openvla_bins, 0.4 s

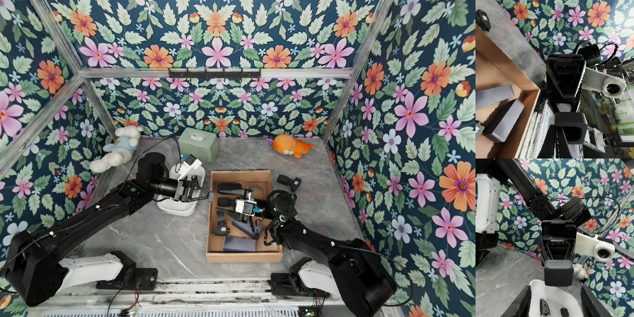R -51 130 677, -97 -21 -7, 20 -97 14, 50. L -97 116 688, 97 22 8, 11 -12 -99, 3. Camera 882, 1 -64 -77

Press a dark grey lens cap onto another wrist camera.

119 125 126 127 127 128 136 128 128 128 129 128 128 0
